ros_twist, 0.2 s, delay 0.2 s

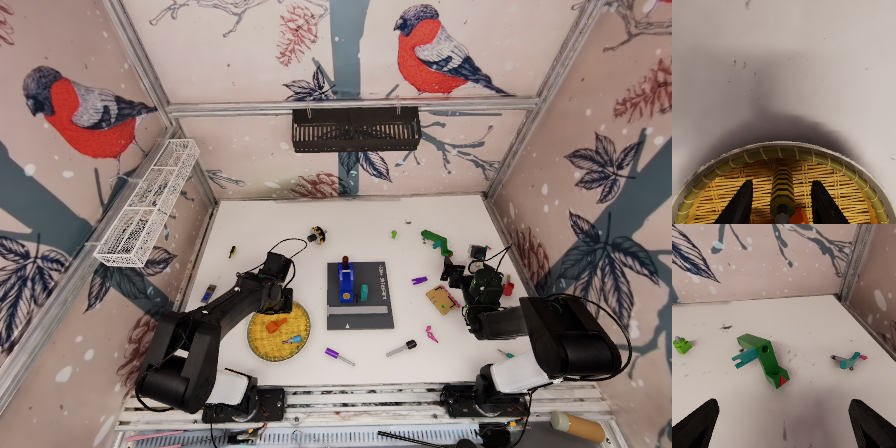R 362 -327 106, 95 -13 -29, -14 -99 0, 89. L 257 239 46, 25 0 -97, 1 -100 1, 40. Camera -119 63 883, 64 0 -77, -2 -100 -1

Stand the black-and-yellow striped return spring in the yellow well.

right_twist: {linear: {x: 0.000, y: 0.000, z: 0.000}, angular: {x: 0.00, y: 0.00, z: 0.00}}
right_gripper: {position: 0.089}
left_twist: {linear: {x: 0.001, y: 0.000, z: 0.038}, angular: {x: 0.00, y: -0.03, z: 0.00}}
left_gripper: {position: 0.000}
